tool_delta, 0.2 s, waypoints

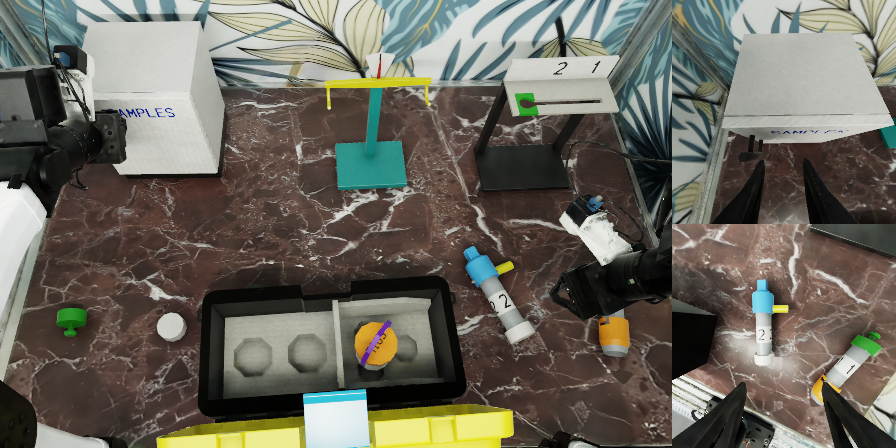R 346 697 255, -22 95 22, 90 12 41, 76. L -332 607 469, 0 65 76, 100 0 0, 39. Camera 843, 0 89 45, 100 0 0

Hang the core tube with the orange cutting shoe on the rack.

R494538502491492518501 L500500500500500500501
